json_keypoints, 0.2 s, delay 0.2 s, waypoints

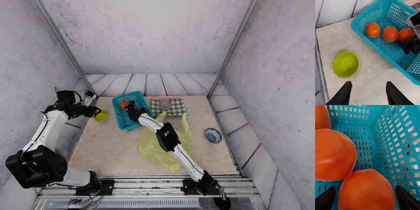R 511 107 50, 73 6 -68, 29 -93 23, 95. L 400 353 234, 63 -24 -74, -35 -94 0, 51. Camera -62 -59 804, 66 0 -75, 0 -100 -1
{"right": {"points": [423.7, 99.5, 131.2, 495.0, 160.0, 36.6, 528.0, 53.2, 62.8]}, "left": {"points": [324.1, 381.8, 322.5, 387.4, 320.1, 234.0, 412.1, 386.2, 233.7]}}

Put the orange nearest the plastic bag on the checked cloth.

{"right": {"points": [423.6, 99.8, 129.8, 494.9, 162.2, 36.4, 527.9, 54.9, 60.6]}, "left": {"points": [323.7, 380.8, 322.2, 387.4, 319.6, 233.6, 411.5, 385.6, 233.3]}}
